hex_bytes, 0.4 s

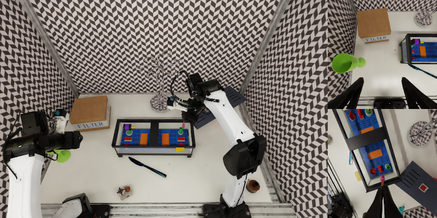R 94 651 469, -29 95 13, 32 -3 95, 4. L -386 623 354, 0 82 58, 100 0 0, 77. Camera 889, 0 78 63, 100 1 0

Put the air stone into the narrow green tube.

77D931A0F83A814749FFF80080080080080080035F
